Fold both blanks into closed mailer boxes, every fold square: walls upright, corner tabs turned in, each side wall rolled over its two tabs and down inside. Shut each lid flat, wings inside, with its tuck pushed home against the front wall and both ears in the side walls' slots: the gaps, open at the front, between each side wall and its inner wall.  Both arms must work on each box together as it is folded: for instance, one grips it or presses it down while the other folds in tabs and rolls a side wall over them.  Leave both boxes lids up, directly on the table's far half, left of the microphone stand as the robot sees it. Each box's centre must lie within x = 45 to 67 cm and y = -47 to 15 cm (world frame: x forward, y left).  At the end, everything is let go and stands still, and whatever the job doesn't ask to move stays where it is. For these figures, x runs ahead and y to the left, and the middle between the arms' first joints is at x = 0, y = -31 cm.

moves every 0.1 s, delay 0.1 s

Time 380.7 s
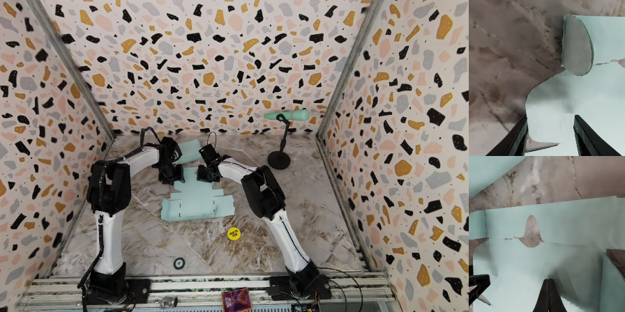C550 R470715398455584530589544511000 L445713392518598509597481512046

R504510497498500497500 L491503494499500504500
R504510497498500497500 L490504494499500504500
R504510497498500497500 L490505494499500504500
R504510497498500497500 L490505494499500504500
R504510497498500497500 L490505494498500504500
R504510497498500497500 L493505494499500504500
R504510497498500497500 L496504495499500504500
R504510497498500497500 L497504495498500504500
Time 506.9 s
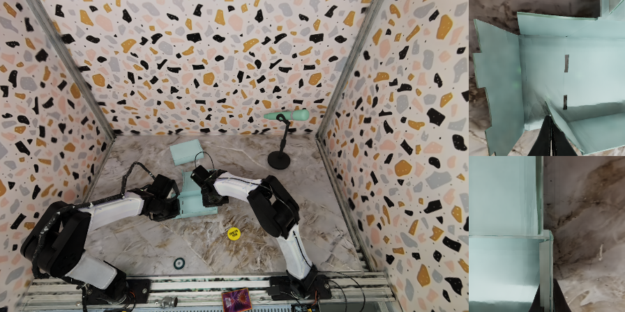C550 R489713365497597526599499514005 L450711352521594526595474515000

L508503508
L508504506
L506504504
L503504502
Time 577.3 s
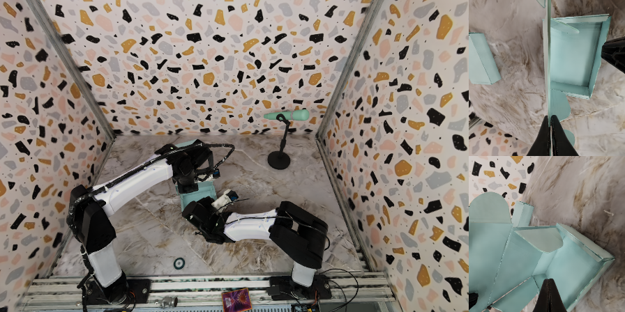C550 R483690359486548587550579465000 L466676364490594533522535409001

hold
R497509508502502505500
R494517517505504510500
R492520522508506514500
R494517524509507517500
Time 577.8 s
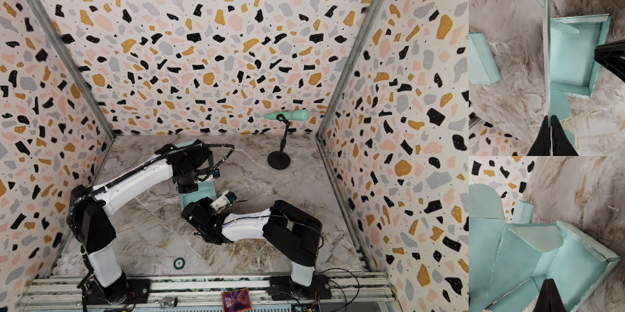C550 R480695361485545588547581466000 L466676364490594533522535409001

R497506524508506515500
R498497524506504512500
R498494523505503509500
R498496521503501506500
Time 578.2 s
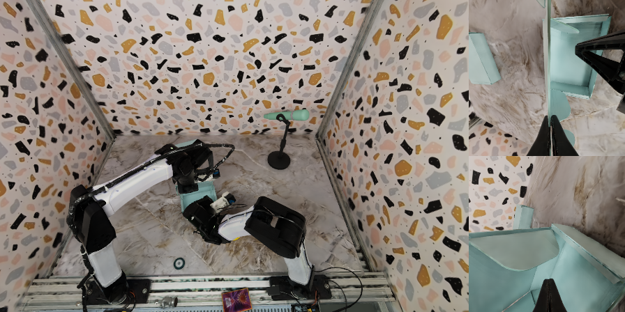C550 R480699367486540591537587468000 L466676364490594533522535409001

R496497516502500504500
R498495511502499503500
R500493507501498503500
R503494506501498503500
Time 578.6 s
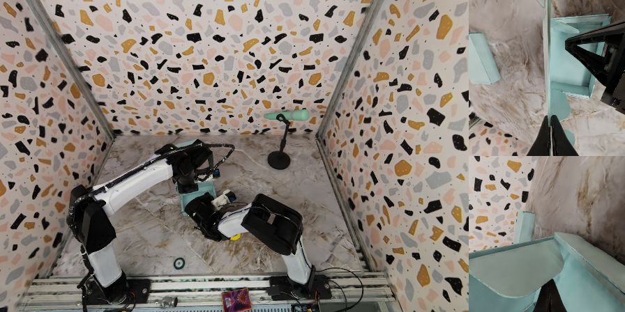C550 R480699370487538592536588468000 L466676364490594533522535409001

R506495506501498503500
R507496505501498503500
R509496503500497502500
R505495503500497503500
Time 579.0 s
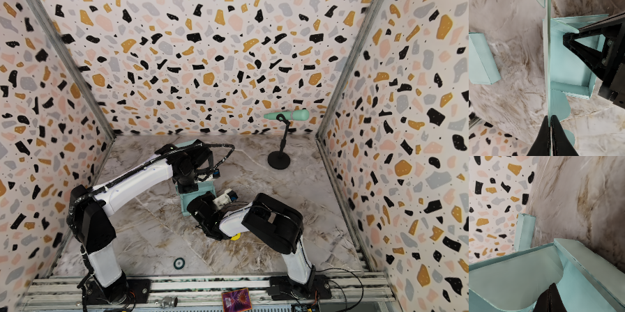C550 R482700371488538592536588468000 L466676364490594533522535409001

R502493502501497503500
R500490502501497504500
R500490502501497504500
R500491501501497503500
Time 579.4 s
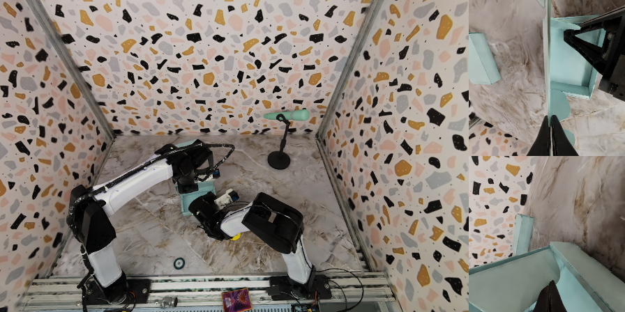C550 R483701371488538592536587468000 L466676364490594533522535409001

R500490502501497503500
R500490502501498503500
R499491502501499503500
R499495500
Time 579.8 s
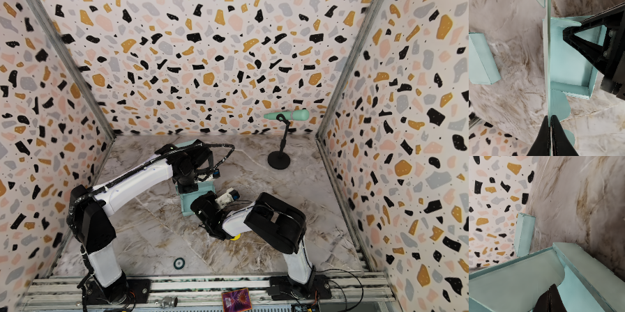C550 R483698372486537592535589469000 L466676364490594533522535409001

hold
R500502499
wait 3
R502501500
R503501500
R503501500
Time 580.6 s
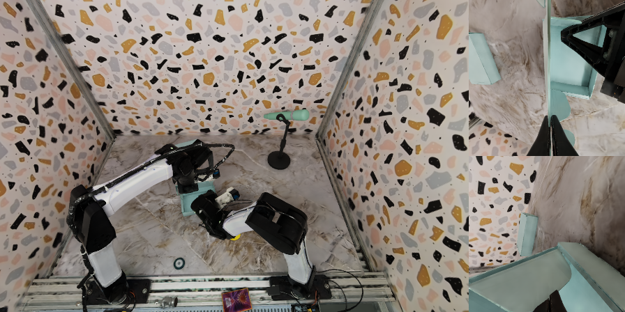C550 R483698372485537592535589469000 L466676364490594533522535409001

R502500501
R499496492
R497492484
R497493484
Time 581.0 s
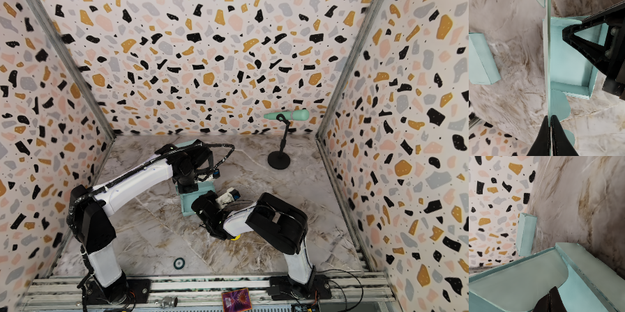C550 R483697371485537592534589469000 L466676364490594533522535409001

R503490481
R510490480
R514494482499503498500
R511497485500503498500
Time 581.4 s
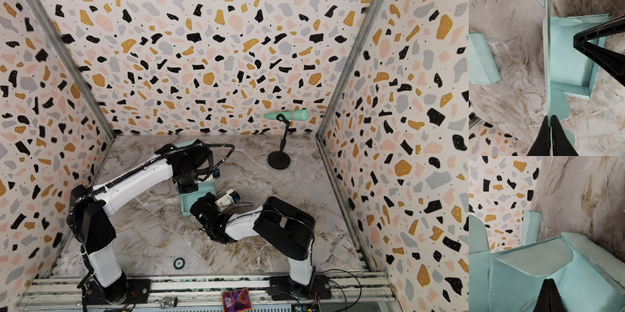C550 R483692365482537591533590471000 L466676364490594533522535409001

R510504488500503497500
R509508489499503497500
R509506488499503497500
R507502491500503498500
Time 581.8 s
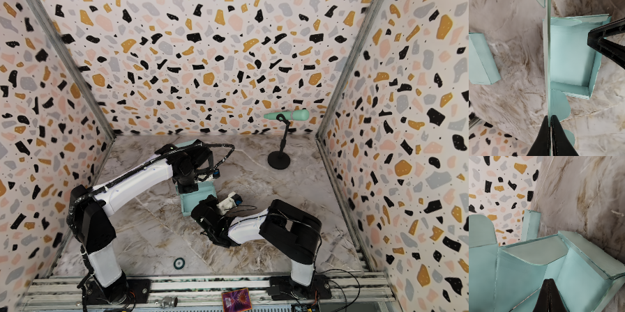C550 R485693362483537591534589470000 L466676364490594533522535409001

R506501493500503498500
R506502496500503498500
R506503497500502498500
R505503497
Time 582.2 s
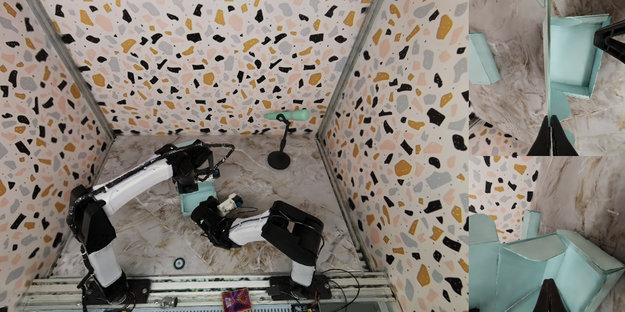C550 R485693361483537591533589470000 L466676364490594533522535409001

R504503497
R503501498
R502501498
R502501499
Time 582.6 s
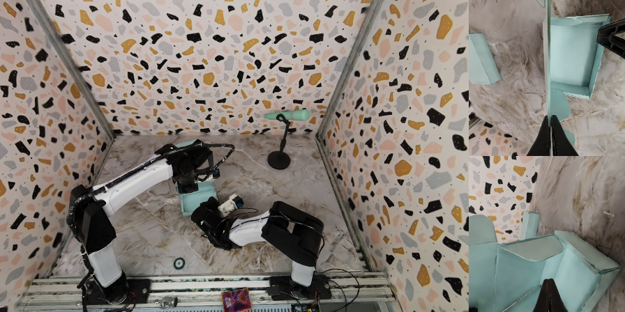C550 R486693361484537592534589470000 L466676364490594533522535409001

hold
hold
hold
hold
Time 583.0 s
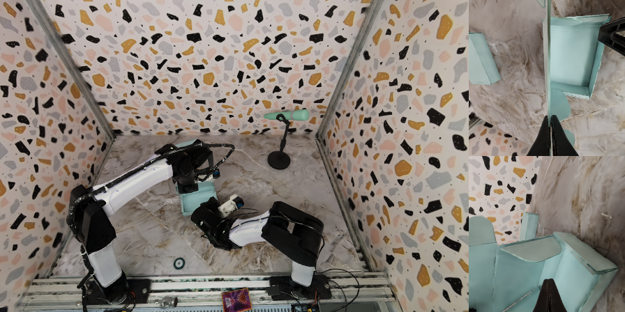C550 R486693360485537592534589469000 L466676364490594533522535409001

hold
R510490502499495498500
R521481504497491496500
R520479503497489496500
R519485506496486494500
R516500504494481491500
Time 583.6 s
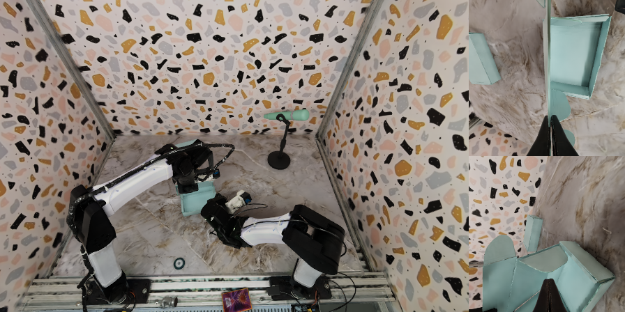C550 R494685361480537591535589472000 L466676364490594533522535409001

R517511502492478488500
R515509502492476489500
R505508500493473489500
R498509499493471489500
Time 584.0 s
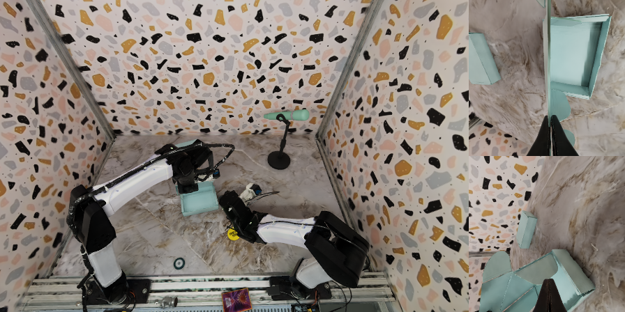C550 R503686363471545584548583472000 L466676364490594533522535409001

R496512498492470489500
R497514497492469489500
R498509498492469490500
R497504499493468491500
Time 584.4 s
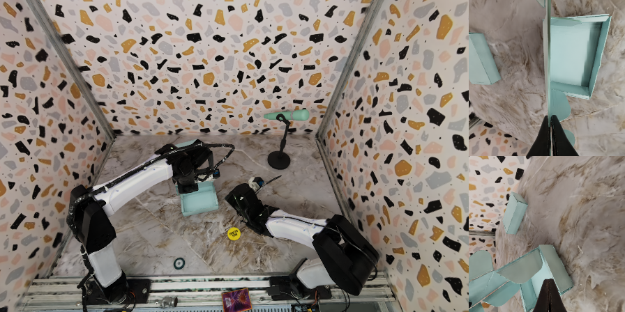C550 R507691364460557572564573477000 L466676364490594533522535409001

R495496500494468493500
R494490501495467494500
R493492500494467494500
R494496498493468493500
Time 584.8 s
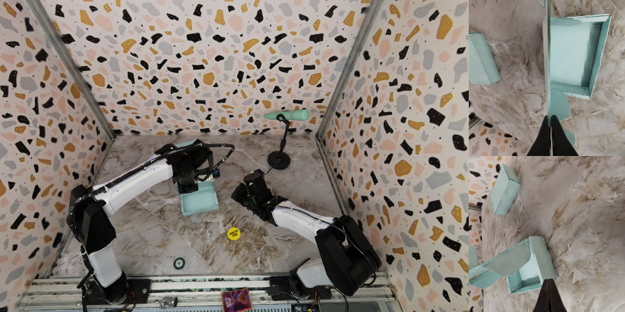C550 R509690366450565557574566489000 L466676364490594533522535409001

R494501496492468492500
R495503494491468492500
R495502493491469492500 L502499491506500501500
R495502493491470493500 L504498482511500503500
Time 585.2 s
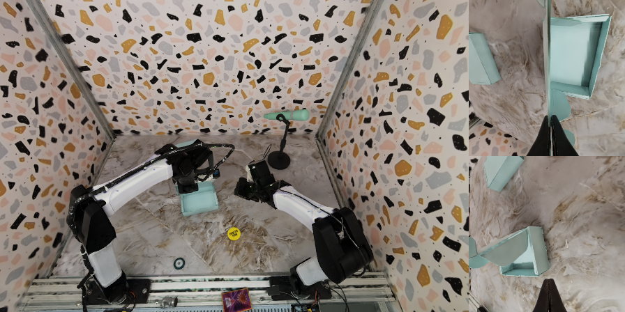C550 R510689366446574539582558504000 L466676363489593534522535409001

R495502492491470493500 L505502478515500503500
R495503491490470493500 L503503484518499502500
R495503490489471493500 L500505492519497501500
R495503489489472494500 L499505497519496501500
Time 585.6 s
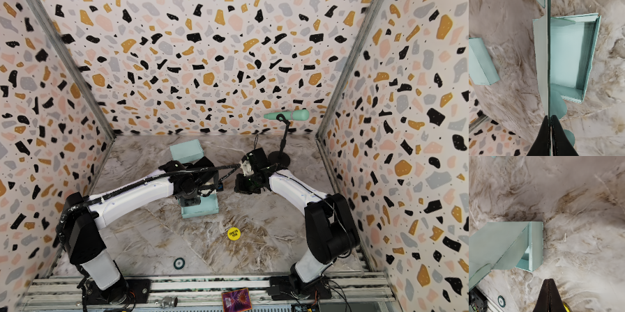C550 R509689367447582520584549521000 L469681354487589544516546412001

R496504489491479497500 L498501502516495501500
R496504489491482498500 L498500503514495500500
R496504489491483499500 L498498503513496500500
R493502493491484499500 L497499501512496500500
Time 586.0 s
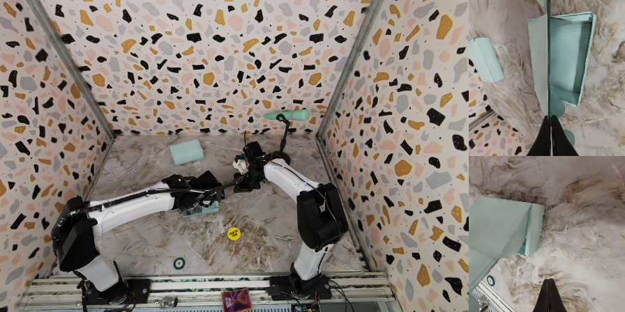C550 R509689365452587506583544534000 L469684352485583553516555418001

R493502493492486500500 L498498500511497500500
R492502492490483499500 L497497502509497499500
R492502491489480497500 L497496503507497499500
R490503492488477495500 L496494504506497498500
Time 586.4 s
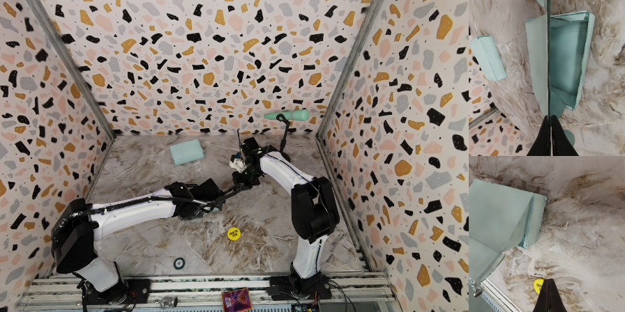C550 R509689366456590497580541543000 L470686351484581557515559421001

R491505487487475493500 L496493504505497499500
R494506484487475492500 L496493503505498499500
R497506483486475491500 L496492503505498499500
R501506484488482494500 L496492503505498499500
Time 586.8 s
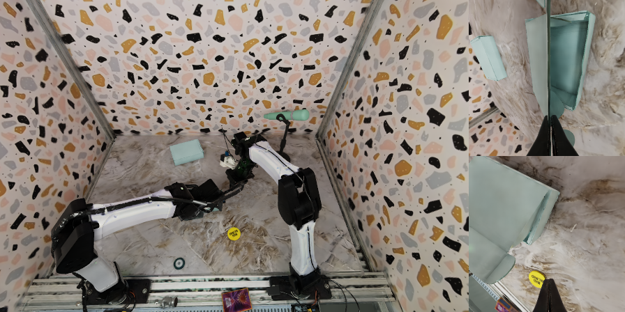C550 R505689366466592483572537559000 L470686351484580558516560422001

R502505485489489497500 L497493503504498499500
R504505485490494499500 L498495502503499499500
R501504490492497500500 L499498501
R499505494493498501500
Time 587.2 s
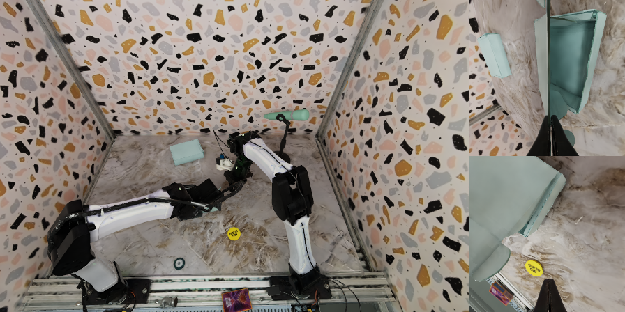C550 R506689363472593476568537564000 L469685352484578560517563424001

R498505495494499501500
R497504496494499502500
R497503496495500502500
R497500497497500502500
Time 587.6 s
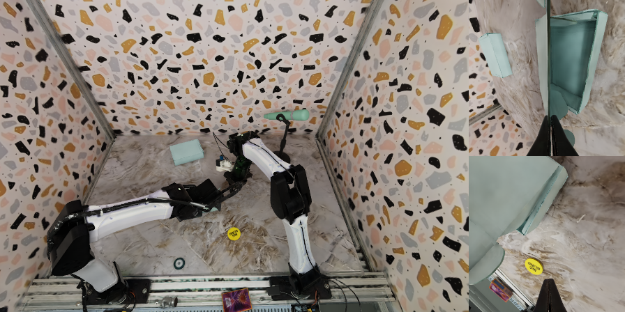C550 R506690363472592472567539563000 L469684352484578561518563424001

R497499498
R498498499
hold
hold
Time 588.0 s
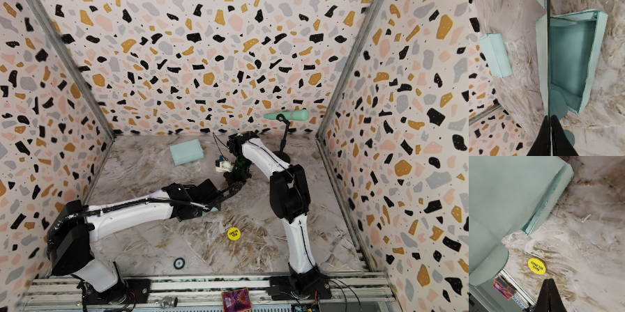C550 R506690362471591471566541563000 L469684352484578561518563424001

hold
hold
L502511493504500501500
L504522486508500502500
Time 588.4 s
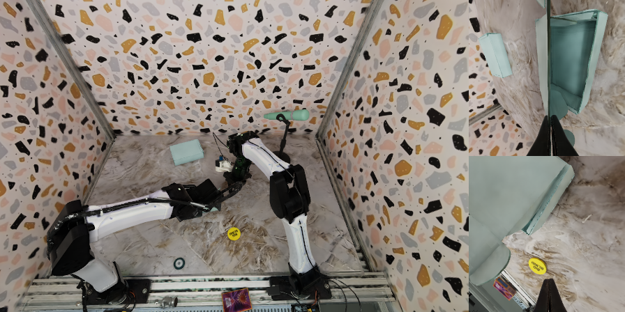C550 R506690362471591471566541563000 L469685352484577561518564425001

L504527484511500503500
L504523490513499503500
R493501499 L503517498514497502500
R487502497501500499500 L502514502512497502500
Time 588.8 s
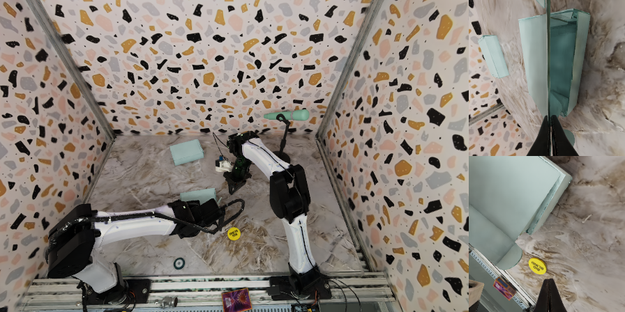C550 R506690362471591471566541563000 L470693345483570569514571431001

R487503498 L501512503509497502500
R486504497502501498500 L500512503507498502500
R488505499502502498500 L500512503506498502500
R489505501502502498500 L500513502505498503500
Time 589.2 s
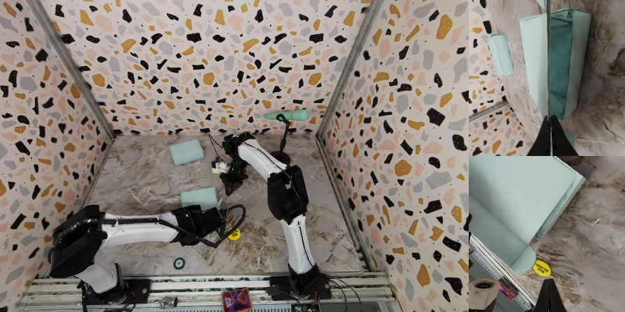C550 R501690360472591471566541563000 L470695345482564574515576437001

R492505502502502497500 L500512502504499503500
R496504503502502497500 L500513501504499503500
R498504504502502498500 L499513501504499503500
R500504504502501498500 L499515500504499504500
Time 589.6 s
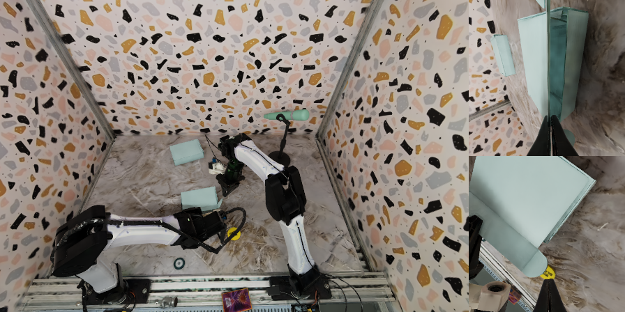C550 R499690360472592471567540563000 L471697345482561577515579440001

R501504504502501498500 L499513501503499504500
R501504504 L499510501502499503500
R501504504 L498508501501499503500
R501503503 L498507501500499503500
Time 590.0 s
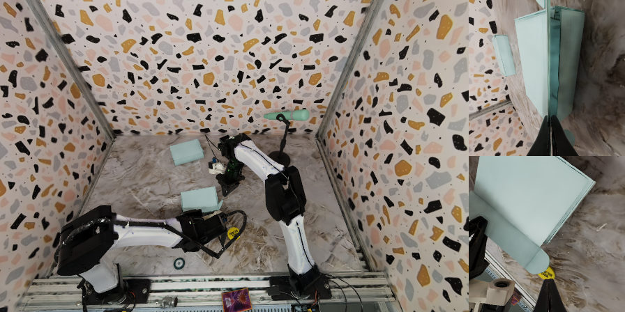C550 R499690360472592472567539563000 L471699345482560578515580442001

R501503502 L498507501500499503500
R500502501 L498507501500499504500
L498506500500499503500
L498503500
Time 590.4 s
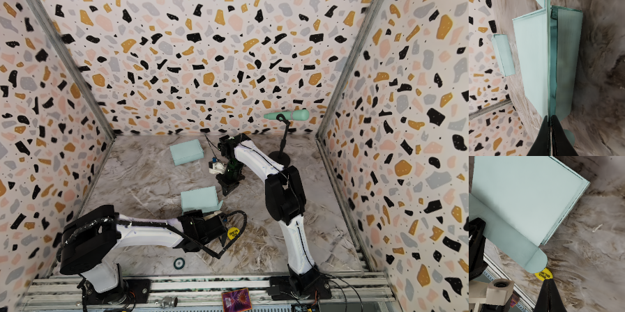C550 R499691361473593473568538563000 L471701346480559578513581442001

hold
hold
hold
R487503493
R474507487
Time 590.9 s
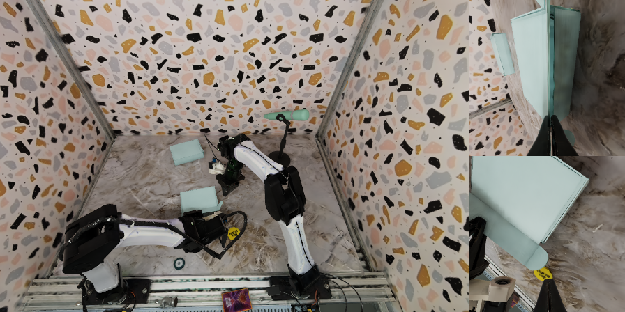C550 R499691361474593473568538563000 L470701345479559578513581442001

R476507488
R477511488
R480513490
R492516496
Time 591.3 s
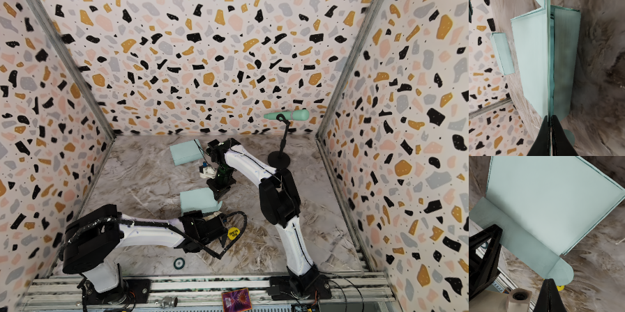C550 R490693356474593474566537565000 L470701345479559578513581442001

R502519500
R509515501
R510510501
R512505502
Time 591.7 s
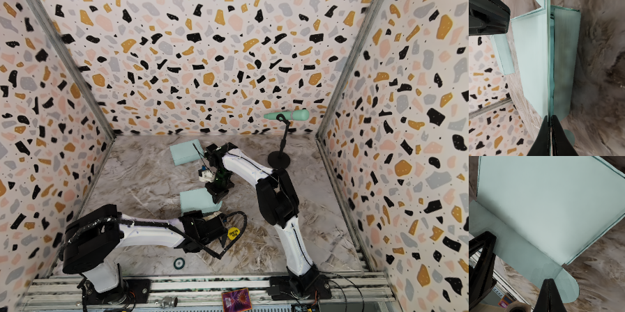C550 R490697355475593473567537564000 L470701345479559578513581442001

R514503503
R515503501499500503500
R515502499498499505500
R513503496496499508500
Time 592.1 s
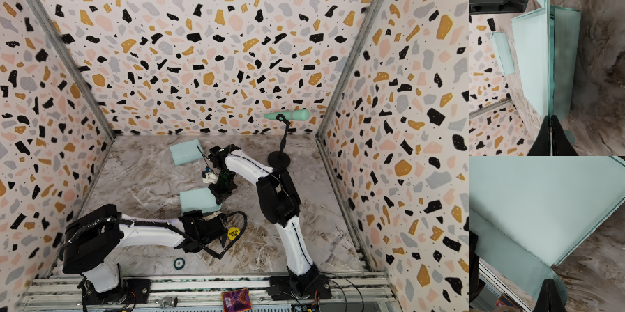C550 R494701356476592471569538562000 L470701345479559578513581442001

R509503494495499511500
R504497495497499511500
R499496494496499513500
R496494493495499515500
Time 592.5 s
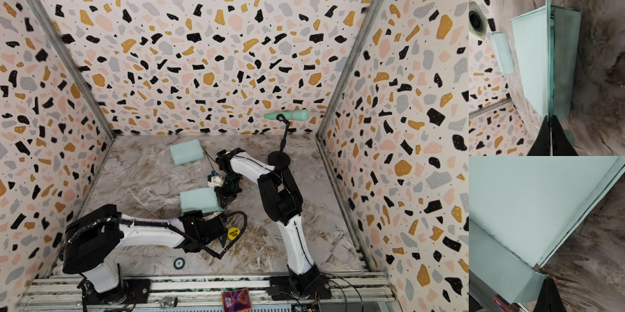C550 R497705354471589465567545559000 L470701345479559578513581442001

R497493493495499513500
R497494494493500514500
R495495494491500515500
R494497492491500514500
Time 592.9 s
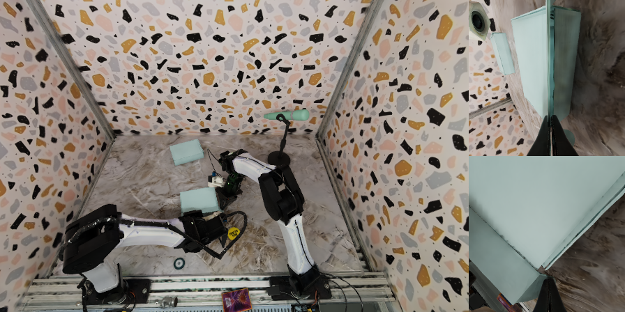C550 R496705353462584461562554557000 L470701345479559578513581442001

R495501491491500512500
R494502490492500508500
R494501492494500506500
R496499494496500505500
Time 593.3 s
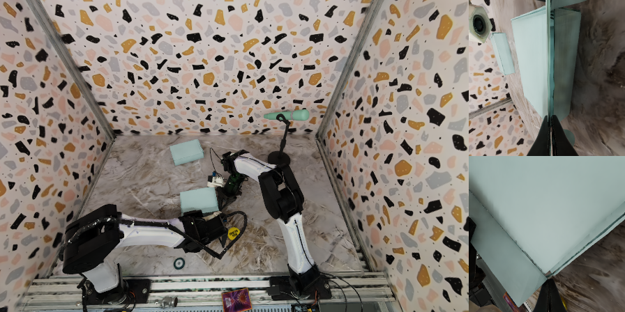C550 R494706352457579457558561554000 L470701345479559578513581442001

R497498494497500504500
R498498495497500504500
R498498495497500504500
R499498494497500503500
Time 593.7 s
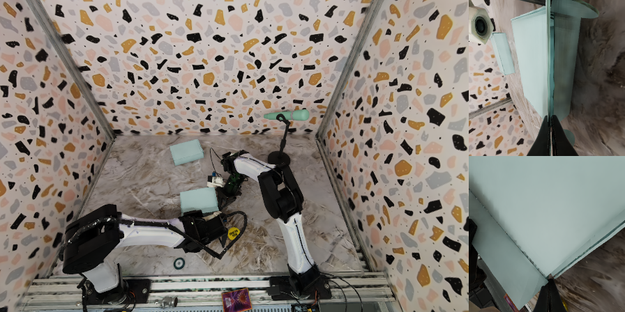C550 R494706352456579457558561554000 L470701345479559578513581442001

R498498494497500503500
R498498495497500503500
R498498496498500503500
R498498497498500503500
R499498498
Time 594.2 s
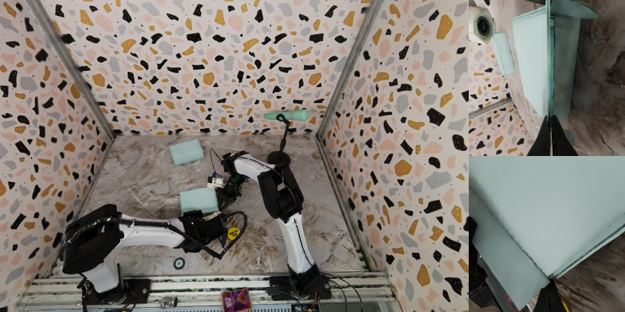C550 R494706351455577455557563553000 L470701345479559578512581442001

R499497500
R499498500
hold
hold
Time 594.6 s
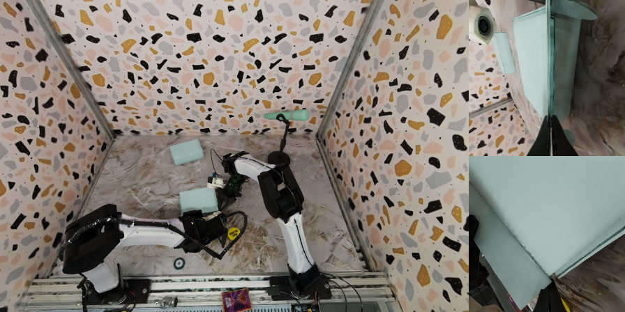C550 R494705351454576455556565552000 L470700346479558578512581443001

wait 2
R503497501
R505496502
R507495503
R509495504
R510495505
R512495506502499498500 L499502499
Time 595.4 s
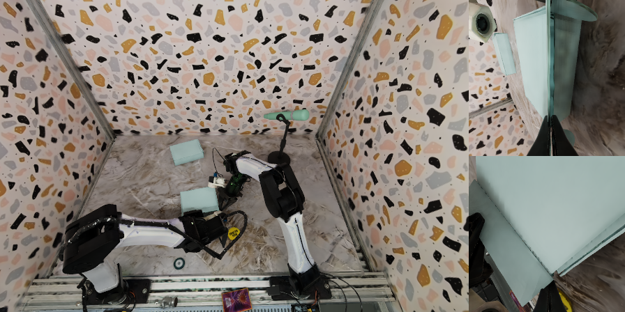C550 R494704351452574453554567551000 L471700346480558579514581443001

R511496507503499497500 L499501499
R509496506503499497500 L498501499
R507498506503500496500 L498501499
R507498505503500496500 L498501499
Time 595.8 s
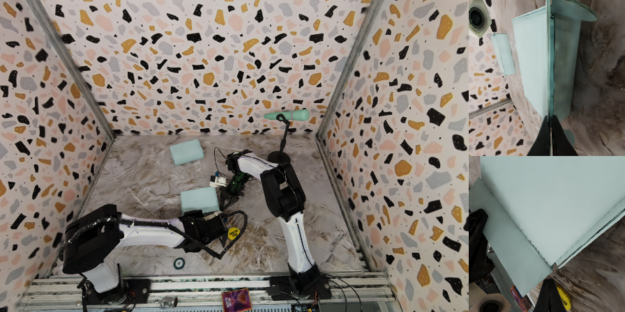C550 R496704351452574453554568550000 L471701346480559578514581443001

R507498506504500496500 L498501499
R506498506504500496500 L498501499
R506499506504500497500
R506499505503500497500
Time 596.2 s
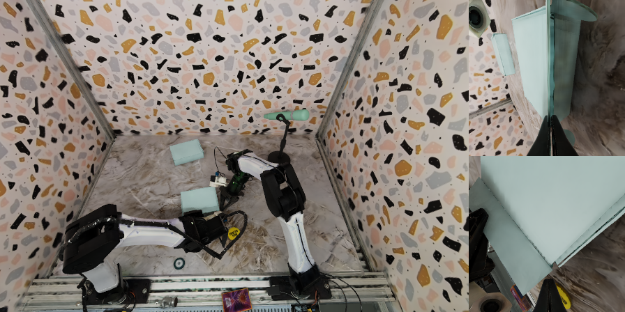C550 R496703352452574453554567551000 L471701346480559578513581443001

R505499503502500497500
R503498502
R501498501
hold
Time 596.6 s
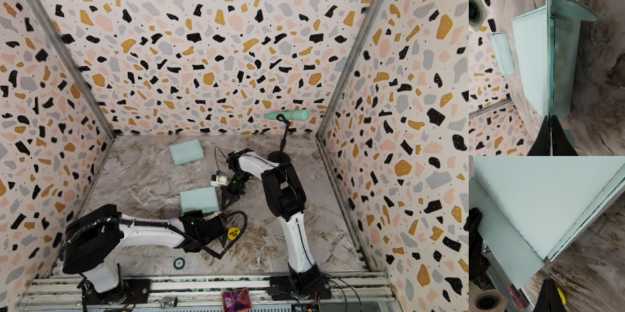C550 R497704353454576454556565552000 L470701346479559578513581442001

hold
R499498500
R499498500
R499498500
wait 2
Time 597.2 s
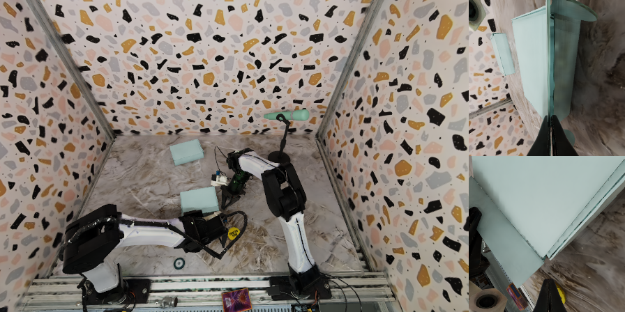C550 R498703353454576455556564552000 L470701346479559578513581442001

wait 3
R502488507506494502500
R504477515511489503500
R506472519516484504500
R508474518517482503500
